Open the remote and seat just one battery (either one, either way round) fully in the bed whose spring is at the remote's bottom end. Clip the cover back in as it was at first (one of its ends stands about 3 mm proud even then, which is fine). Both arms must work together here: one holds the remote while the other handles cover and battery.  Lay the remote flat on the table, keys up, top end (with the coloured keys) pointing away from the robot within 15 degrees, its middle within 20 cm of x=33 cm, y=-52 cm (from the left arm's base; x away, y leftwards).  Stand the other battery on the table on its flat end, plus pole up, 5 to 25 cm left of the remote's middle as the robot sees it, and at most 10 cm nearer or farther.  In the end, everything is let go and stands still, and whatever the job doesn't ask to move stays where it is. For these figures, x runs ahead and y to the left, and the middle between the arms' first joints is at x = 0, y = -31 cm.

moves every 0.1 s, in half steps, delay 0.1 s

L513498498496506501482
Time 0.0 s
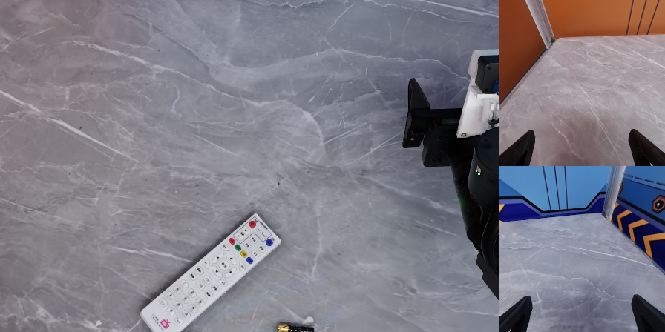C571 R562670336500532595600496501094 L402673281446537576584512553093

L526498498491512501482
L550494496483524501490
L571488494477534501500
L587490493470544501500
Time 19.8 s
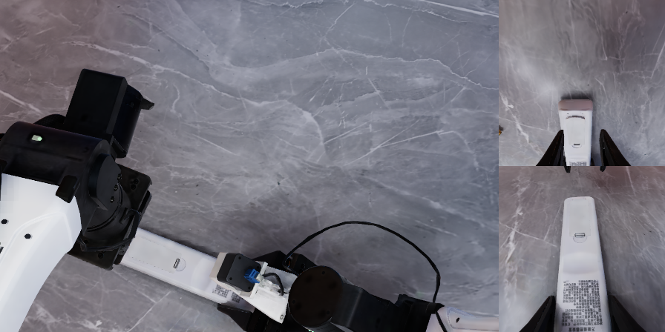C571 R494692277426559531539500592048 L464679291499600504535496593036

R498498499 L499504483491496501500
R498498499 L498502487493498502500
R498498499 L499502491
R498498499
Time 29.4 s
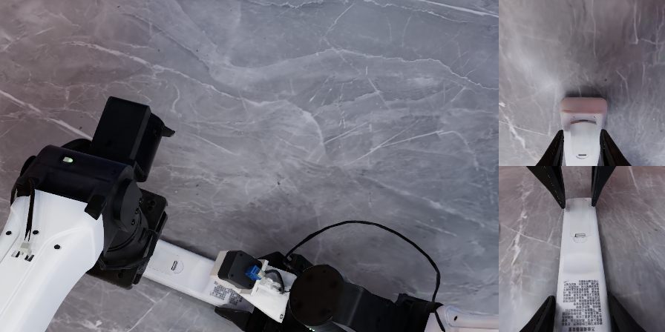C571 R493692276424558528539506592048 L467685287500600500533500594036

L499478502
L499486504
L500484506
L499486508
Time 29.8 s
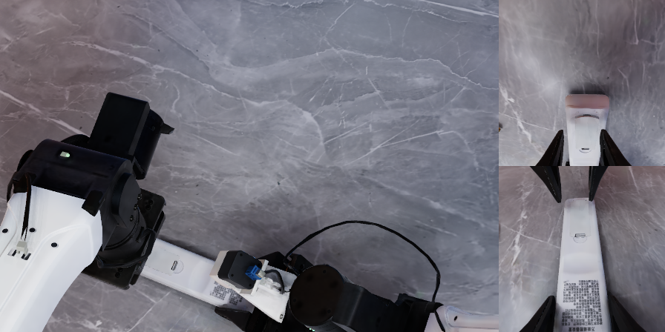C571 R493692276424558528539506592048 L467684286499600499534501594036

L501484509
L501484509
L501484509
L501484509
L501484509
L502488507
L501492503
L502494501
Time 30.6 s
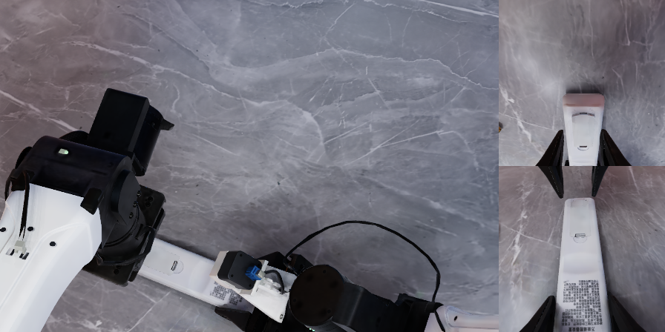C571 R493692276424558528538505592048 L467683287498600500535501594036

L502494501
L502494501
L502496501
L502496501
L502496501
L502496501
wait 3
L501502503
L502510501
L502518501
L500524500
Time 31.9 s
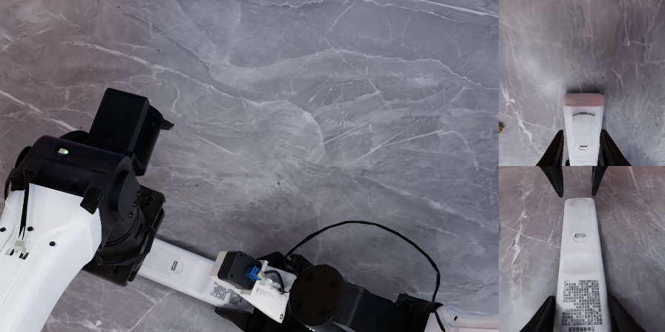C571 R493692276424558528538505592048 L467683287499600500536500593036

L499526497
L499528497
L501528498
L501530496
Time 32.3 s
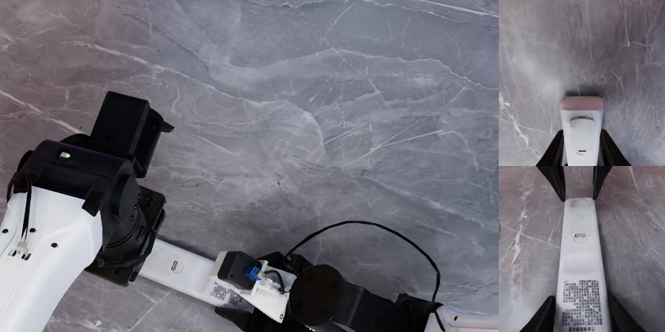C571 R493692276424558528538505592048 L467685287499600501536499593036

L499530496
L499530496
L499526496
L499524496
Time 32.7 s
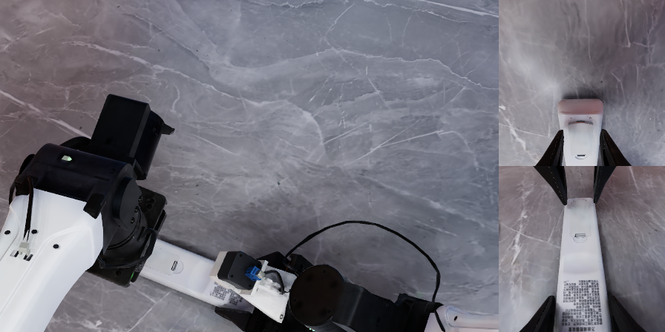C571 R493692276424558528538505592048 L467686288499600502536498593036

L498524493
L498524493
L498522493
L499518496
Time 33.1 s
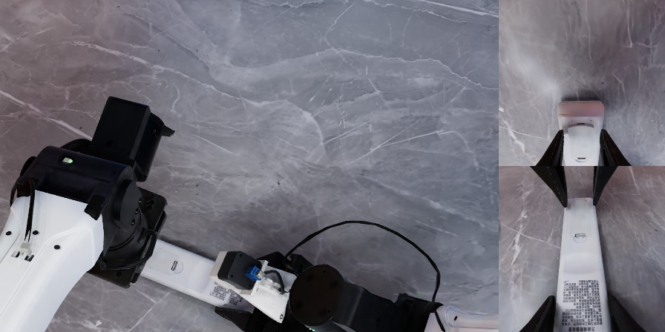C571 R493692276424558528538505592048 L467687287499600502536498593036

L499516496
L499512496
L499508497
L499504497
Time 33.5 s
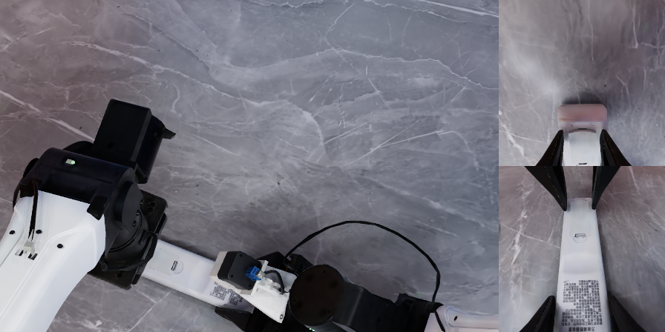C571 R493692276424558528538505592048 L467688287499600501536499593036

L499504497
L501504498
L501504498
L501504498
L499504497
L499504497
L499504497
L501504498
L501504498
L501504498498500499480
L499504497498498499480
L499504497498500499489
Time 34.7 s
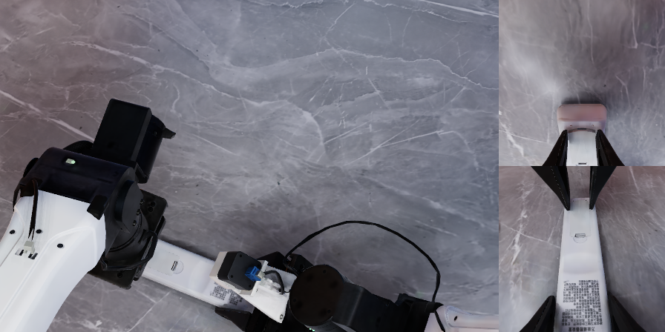C571 R493692276424558528538505592048 L467688287499600501536499593024

L501504498498500499494
L501504496498500499494
L501504496498500499494
L501504496498500499504
L501504498
L501504498
L501504498
L501504496
L501504496
L501504498
L501504498
L501504498
L501504496
L501504496
L501504496
L501504498
L501492498
L501478496
L501454496
L501428496
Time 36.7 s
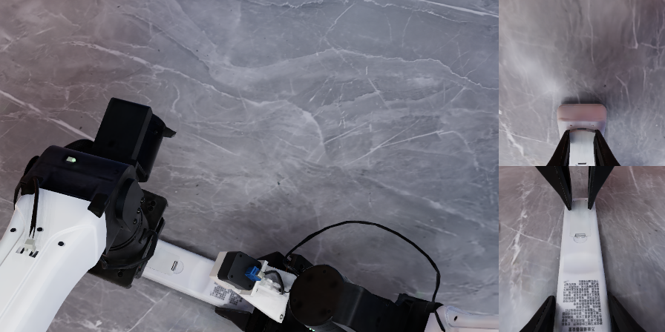C571 R493692276424558528538505592048 L467688287499600500535500594024

L496416486
L492408474501502496500
L484430448503502492500
L479442432506504487500
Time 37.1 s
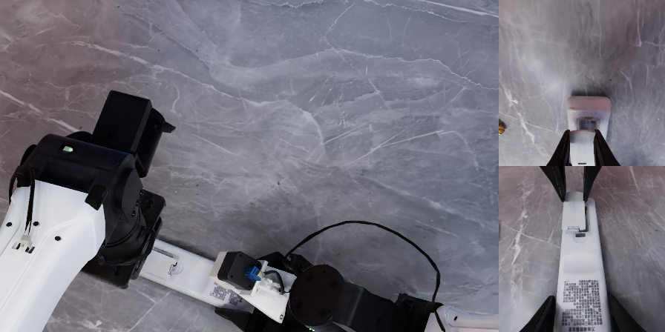C571 R493692276424558528538505592048 L466684285497600496535505594024

L476452433507504485500
L482478454511504485500
L488502473516504484500
L496528486515504486490
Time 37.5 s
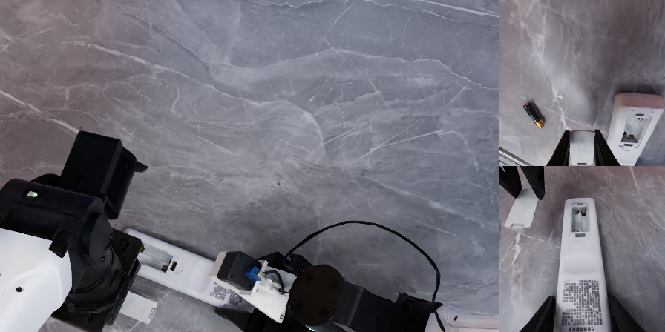C571 R493692276424558528538505592048 L461685270500600490535509593024

L504540508517504487504
L509524530523504489500
L511514535520504490500
L509500530518502491500
